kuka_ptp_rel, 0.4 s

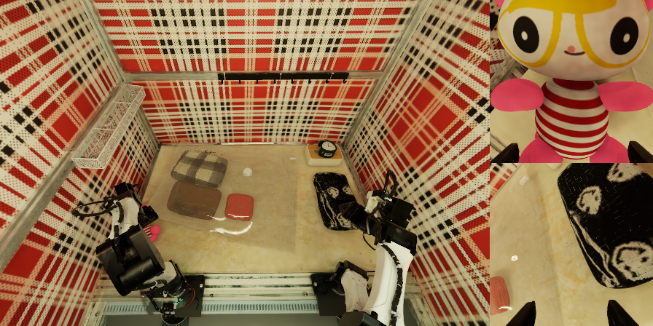R joints -32 42 44 -56 -29 10, 212 -341 194, 69 14 -71, -35 -79 -50, 57. L joints 34 81 54 -54 -10 -10, 202 478 91, 4 22 -97, 70 -70 -14, 86. Camera -119 54 892, 63 -1 -77, -1 -100 0

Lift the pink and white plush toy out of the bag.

R: GRIP(57.6)
L: PTP_REL {A1 0.65, A2 1.57, A3 -2.00, A4 3.80, A5 0.06, A6 0.66}
L: GRIP(86.5)
